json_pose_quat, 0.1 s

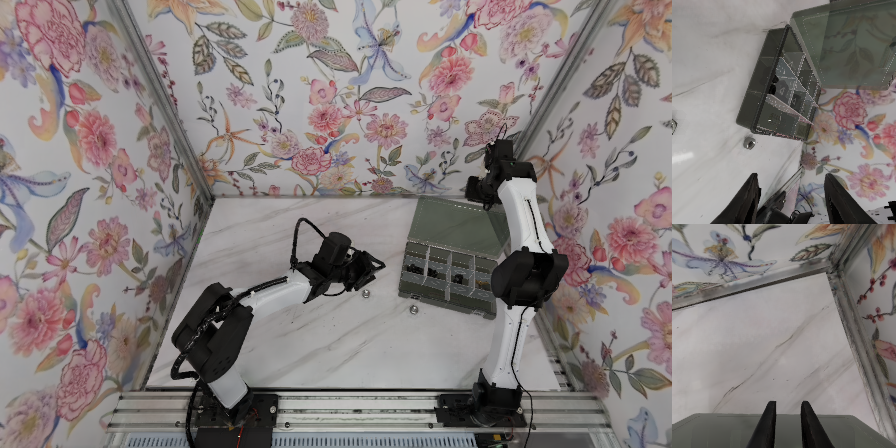R 536 -376 229, 52 -15 -84, -27 -96 0, 19. L 314 -54 161, 31 -81 -50, 18 -47 87, 49. Camera -126 57 890, 64 0 -77, 0 -100 0
{"right": {"position": [0.536, -0.376, 0.229], "rotation": [0.041, 0.950, -0.132, 0.279], "gripper": 0.019}, "left": {"position": [0.314, -0.054, 0.161], "rotation": [0.492, 0.851, 0.159, 0.093], "gripper": 0.049}}

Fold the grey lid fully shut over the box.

{"right": {"position": [0.533, -0.375, 0.232], "rotation": [0.043, 0.950, -0.133, 0.280], "gripper": 0.018}, "left": {"gripper": 0.050}}
